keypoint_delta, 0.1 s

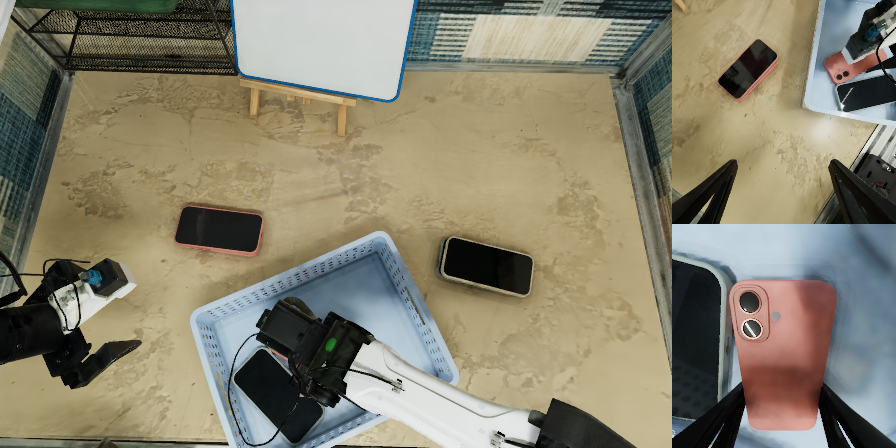R -20 738 27, -10 99 6, 49 0 87, 74. L -303 604 77, 41 87 27, 56 0 -83, 93. Camera 756, -1 95 32, 100 1 0

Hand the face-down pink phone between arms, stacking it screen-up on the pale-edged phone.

R501465500505500509497501490 L503500499505497493501499502
